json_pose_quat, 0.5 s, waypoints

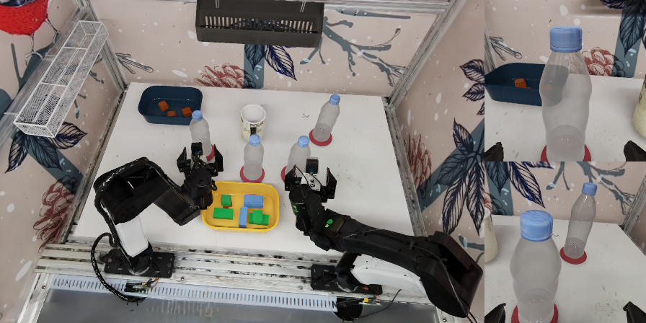R 268 -185 180, 97 -15 -20, -12 -98 15, 90. L 341 162 144, 98 19 -6, 19 -98 -1, 89. Camera -192 -7 946, 53 3 -85, 7 -100 1
{"right": {"position": [0.268, -0.185, 0.180], "rotation": [0.095, 0.774, 0.001, 0.626], "gripper": 0.090}, "left": {"position": [0.341, 0.162, 0.144], "rotation": [0.069, -0.726, -0.068, -0.681], "gripper": 0.089}}

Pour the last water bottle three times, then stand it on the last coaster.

{"done": true}
